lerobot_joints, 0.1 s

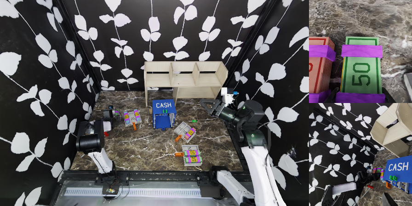R joints 0 50 65 -20 -51 51, 255 -177 422, 64 77 -6, 40 -40 -83, 49. L joints 9 102 43 15 1 2, 417 373 19, 70 10 -71, 14 -99 0, 51. Camera -134 55 883, 64 0 -77, 1 -100 1
{"right_j1.pos": 0.3, "right_j2.pos": 50.3, "right_j3.pos": 65.1, "right_j4.pos": -20.4, "right_j5.pos": -50.6, "right_j6.pos": 51.5, "right_grip.pos": 52, "left_j1.pos": 9.2, "left_j2.pos": 102.3, "left_j3.pos": 42.9, "left_j4.pos": 14.6, "left_j5.pos": 1.1, "left_j6.pos": 1.8, "left_grip.pos": 55}

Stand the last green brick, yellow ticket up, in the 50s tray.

{"right_j1.pos": 0.3, "right_j2.pos": 49.8, "right_j3.pos": 64.7, "right_j4.pos": -20.3, "right_j5.pos": -51.2, "right_j6.pos": 50.6, "right_grip.pos": 54, "left_j1.pos": 9.2, "left_j2.pos": 101.6, "left_j3.pos": 42.9, "left_j4.pos": 13.9, "left_j5.pos": 1.1, "left_j6.pos": 2.1, "left_grip.pos": 38}
